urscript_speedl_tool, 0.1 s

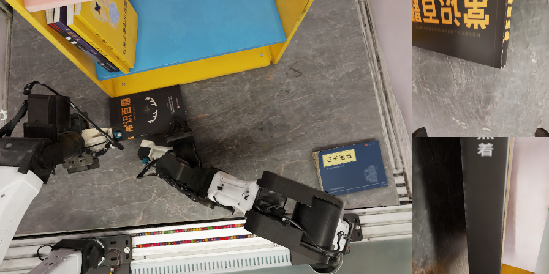R -84 709 175, -26 35 90, -8 -94 34, 13. L -296 647 114, -7 96 27, 20 28 -94, 86. Camera 756, 0 98 18, 100 0 0

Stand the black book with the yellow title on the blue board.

speedl(in_tool([0.000, 0.000, 0.000, 0.00, 0.02, 0.03]), a=5) # right
rq_move(255) # right
speedl(in_tool([0.002, 0.001, 0.003, 0.00, 0.00, 0.00]), a=5) # left
rq_move(18) # left
